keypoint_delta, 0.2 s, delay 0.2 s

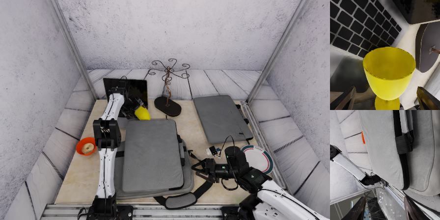R 148 723 279, -87 45 18, 44 89 -11, 53. L -166 783 680, 40 88 26, 72 -48 51, 86. Camera 876, 1 75 66, 100 -1 0

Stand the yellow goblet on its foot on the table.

R500500500 L515522507500499505493503501
